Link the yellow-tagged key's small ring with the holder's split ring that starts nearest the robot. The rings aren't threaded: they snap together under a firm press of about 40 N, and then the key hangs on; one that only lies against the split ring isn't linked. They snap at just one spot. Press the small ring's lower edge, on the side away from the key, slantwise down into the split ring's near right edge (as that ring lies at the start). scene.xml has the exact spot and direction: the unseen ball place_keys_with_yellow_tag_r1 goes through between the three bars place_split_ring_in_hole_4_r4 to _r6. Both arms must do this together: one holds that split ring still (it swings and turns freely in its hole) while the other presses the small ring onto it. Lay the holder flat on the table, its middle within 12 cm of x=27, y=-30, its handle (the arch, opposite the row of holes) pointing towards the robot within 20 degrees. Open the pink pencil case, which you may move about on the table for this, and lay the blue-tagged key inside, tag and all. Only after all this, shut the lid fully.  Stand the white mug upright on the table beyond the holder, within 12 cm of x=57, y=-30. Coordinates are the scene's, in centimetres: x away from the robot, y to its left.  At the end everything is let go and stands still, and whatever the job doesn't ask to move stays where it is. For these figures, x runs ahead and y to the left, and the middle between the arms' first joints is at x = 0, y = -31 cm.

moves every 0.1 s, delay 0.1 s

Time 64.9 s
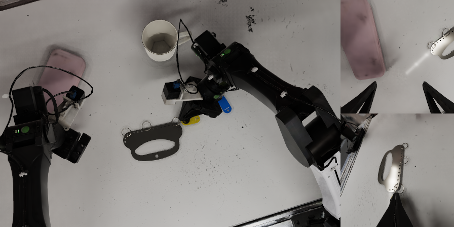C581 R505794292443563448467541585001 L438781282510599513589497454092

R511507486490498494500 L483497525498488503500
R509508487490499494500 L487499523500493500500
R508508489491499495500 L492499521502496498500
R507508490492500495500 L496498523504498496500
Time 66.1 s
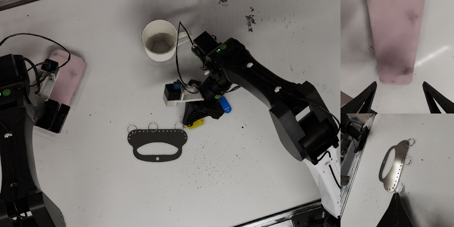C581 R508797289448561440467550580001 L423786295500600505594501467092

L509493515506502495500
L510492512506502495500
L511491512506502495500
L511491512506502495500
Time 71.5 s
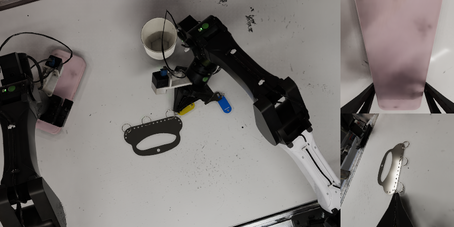C581 R502797297455559433457551574001 L424796300504599509594500465092

R499499502 L500497501
R499499503 L500498501
R499499504 L500498501
R499499504 L500498501
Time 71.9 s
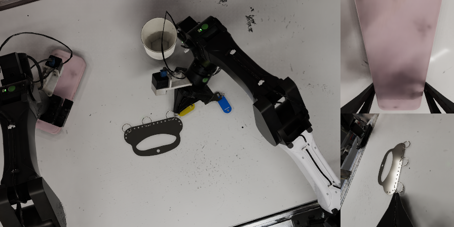C581 R502797296456560433457551574001 L424796300504599509594499465092

R499499504 L500498501
R499499504 L500498501
R499500504 L500498501
R499499504 L499498501
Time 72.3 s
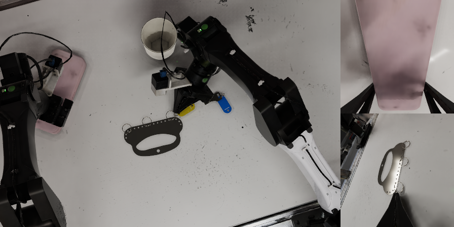C581 R502797296456560433457551574001 L424796301505599510594499465092

R499500504
R499499503
R499500503
R499500503
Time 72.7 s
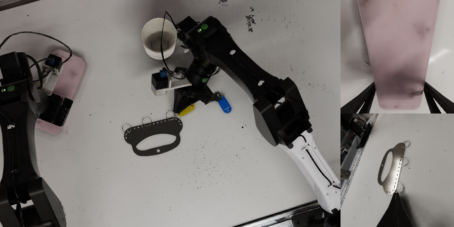C581 R502797297456560434457551575001 L424796301505599510594499465092

R499500502
hold
hold
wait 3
R500499500500500500514 L500500500500500501488
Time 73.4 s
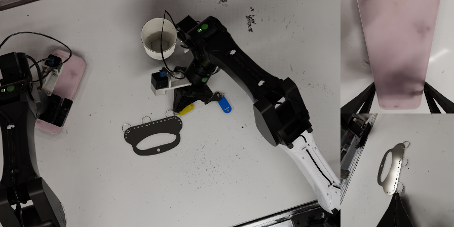C581 R502797297456561434457550575001 L424796301505599510594499465092

R500498500500500500512 L500500500500500501488
R500498500499500500509 L500500500500500501491
L500500500500500501491
L500500500500500501491
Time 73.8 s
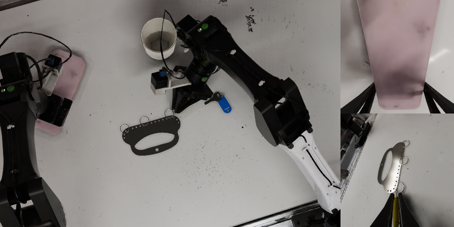C581 R502796298456562436456548576012 L424796301505599510594499465090

R501499496497500500500
R501499495496500500500
R501499495496500500500
R501499495496500500500
R501499495496500499500
R501499495496501499500
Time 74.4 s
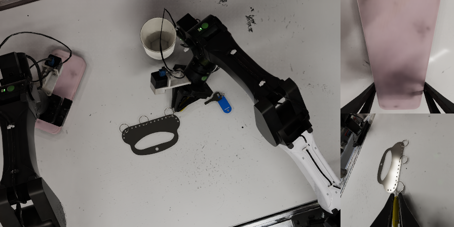C581 R502796298456563436456547576012 L424796301505599510594499465090

R501500496496501499500
R501502496496501499500
R501502496496501500500
R500501496497501500500
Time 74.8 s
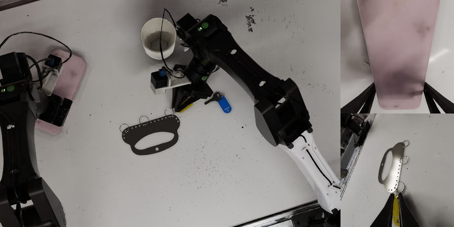C581 R502796298456562435456548576012 L424796301505599510594499465090

R500501497
R500500497
hold
hold
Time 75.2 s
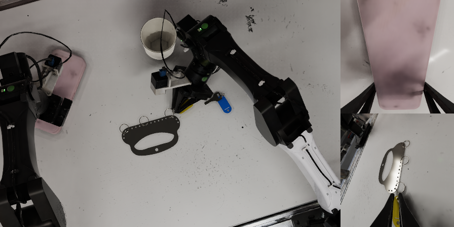C581 R502796297455560434456550575012 L424796301505599510594499465090

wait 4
R501500502
R500499502
R500499502
R500499502
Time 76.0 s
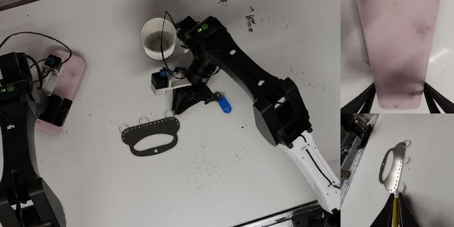C581 R502796296455560433457551574012 L424796301505599510594499465090

R500499502
R503494506503505500500 L505500491500491500490
R505489510503510500500 L511500482500483500490
R508478514509510502510 L516501475499477499490
R507467522515510505510 L520501474499474498490
R512465525520503508506 L521500475499472498490
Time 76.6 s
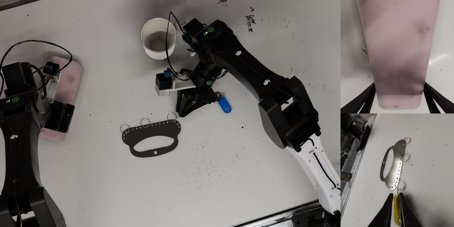C581 R506794296452562438464551578022 L426795294500599511598502482090

R517469524523496509500 L521500474499471498490
R525481520523490508500 L521500474499470498490
R533492515523486506500 L520499474500469498490
R536495513523484505500 L518496475500476490490
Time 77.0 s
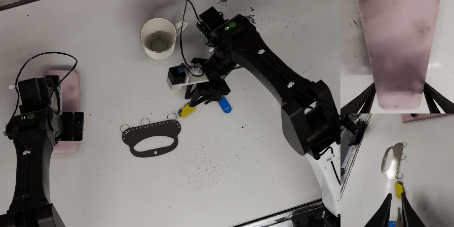C581 R511787301450569448460535585022 L431795287497599511600502504090

R536492514524482506500 L516494477502484483490
R535489515525481507500 L515490479503491476490
R535488515525481508500 L515487481505495472490
R531496514522484506500 L517485480506497469490
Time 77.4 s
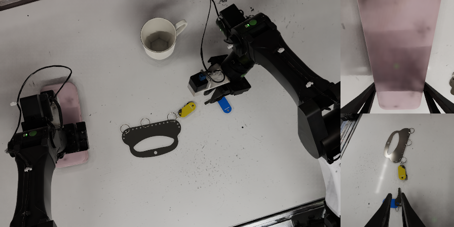C581 R523787304455577455447518583022 L434795279506599512598492520090

R527504513518486505500 L521485480506500467490
R516505511513490504500 L523485481507502466490
R507502508509493504500 L523485483507503466490
R500497507507495504500 L520485486507503465490
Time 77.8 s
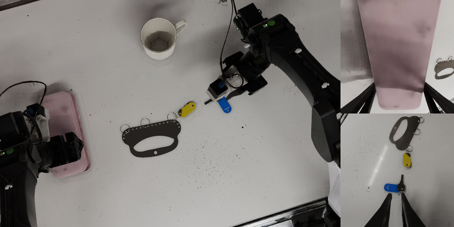C581 R532788306458582461438506579022 L435792273529594519591467524090

R499494505505497503500 L517485490506504464490
R499493505504498503500 L514486494506504464490
R499493504503498502500 L511487498507504463490
R499493504503499502500 L513488500505503471490
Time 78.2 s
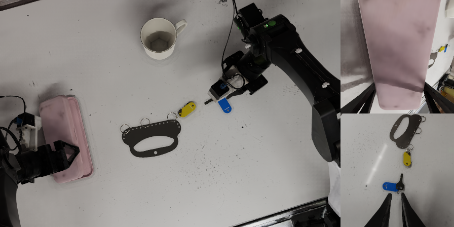C581 R532789306457582462436502577022 L435789270552582525580443520090

R499494503 L512489499505502472490
R499495503 L510490499505502471490
R499497502 L509490500504502473490
L505490500504500472490
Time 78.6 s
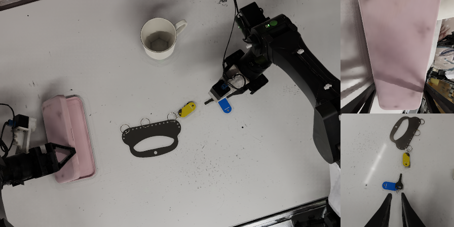C581 R532787307457582463435500576022 L434788270568568528567427515090

L505491499504500471490
L505492499503500474490
L507493499502499480490
L508494499501499486490
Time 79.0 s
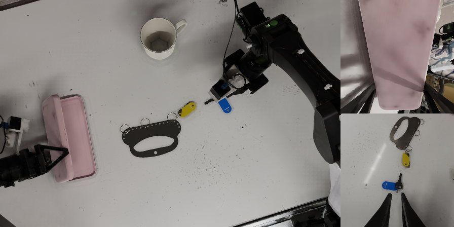C581 R532787307457582464435500576022 L433787269580552530551415511090

L508495500500499489490
L507495501499499490490
L507495502499498490490
L505495502499498492490
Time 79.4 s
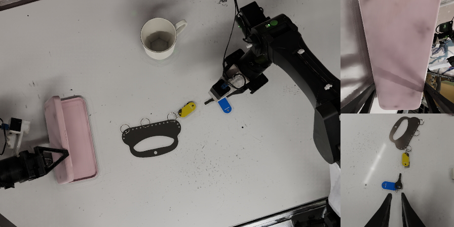C581 R532787307457582464435499576022 L434786269582550529549413510090

L503496502499498494490
L502496501499499496490
L501496501498499497490
L501497500
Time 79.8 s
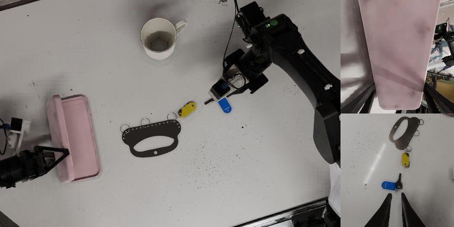C581 R532787307456583464435499576022 L435786269584545530544411510090

L500497500
hold
hold
hold
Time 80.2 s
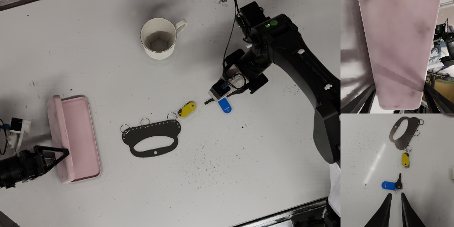C581 R532787307456583464435499576022 L435785269585544530543410511090

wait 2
R499506500
R498510499
R498513498
R498516496
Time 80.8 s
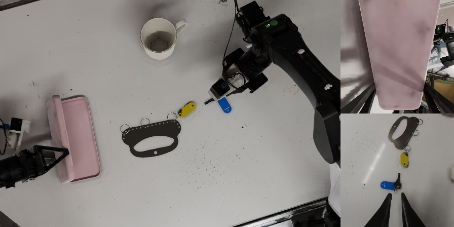C581 R531787308456583466436497576022 L435785269585544530543410512090

R500515494497500499500
R500516493496500499500
R500518493496500499500
R500520491496500499500
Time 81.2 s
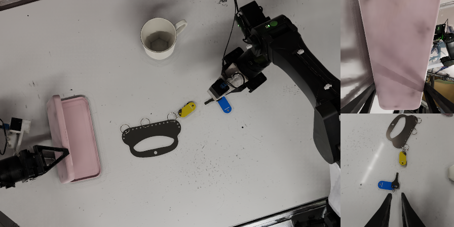C581 R531788309455583467436496576022 L435785269585544530543410512090

R500521491495500498500
R500519491495500498500
R500516492495500499500
R501515492495500498500
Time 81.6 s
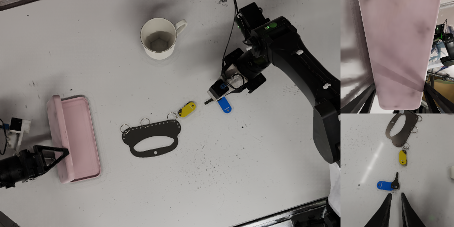C581 R531790309455583467436495577022 L435785269585544530543410512090

R501515491495500498500
R501515491495500498500
R501515491495500498500
R502513492495500498500
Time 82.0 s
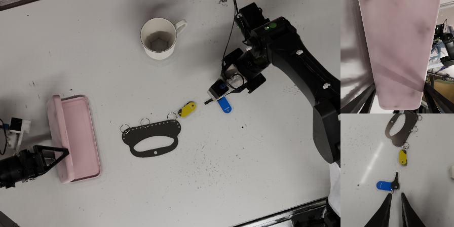C581 R531791308455583466436497577022 L435785269585544530543410512090

R501508494496500499500
R500503497
hold
R499499499
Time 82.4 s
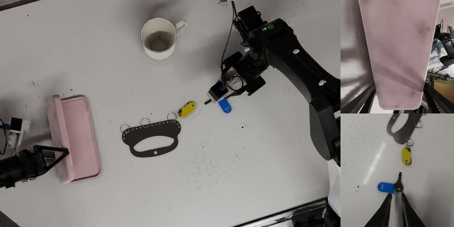C581 R531794307456583464436500577022 L435785269584544530543410512090

R499499499
hold
hold
R499502498
R499504497500501500500
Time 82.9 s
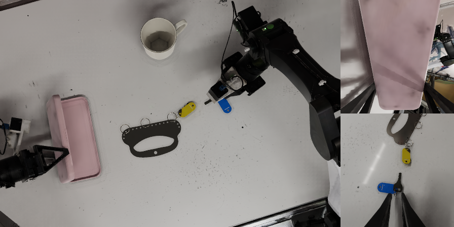C581 R531794307456582464436500577022 L435785269584544530543410512090

R499507496
R498509496501501500500
R496504500503501501500
R496501502503501502500
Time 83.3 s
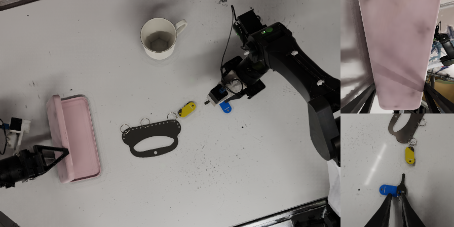C581 R532797305456582462437502578022 L435785269584544530543410512090

R496498504503501502500
R497496505503500502500
R497495504503500501500
R498495504503500501500
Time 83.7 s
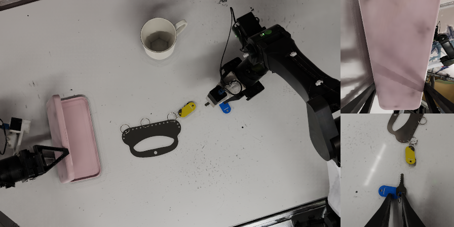C581 R531798305456582463438502578022 L435785269584544530543410512090

R498495504503500501500
R498495503
R499495502
R499495502
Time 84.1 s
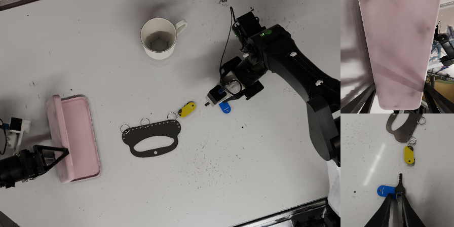C581 R531798305455582464438501578022 L435785269584544530543410512090

R499495501
R500495501
R500496501
R500498501
hold
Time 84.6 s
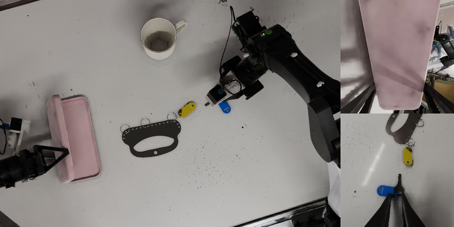C581 R530796306455582465438499578022 L435785269584544530543410512090

hold
hold
hold
R501501500500500500478
R501501500500500500478
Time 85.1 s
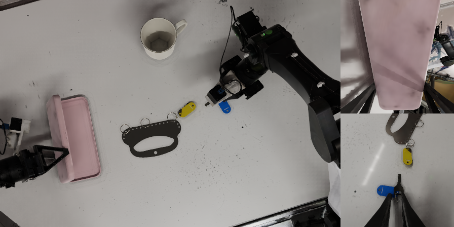C581 R530796306455582465438499578015 L435785269584544530543410512090

R501501500500500500492
hold
hold
hold
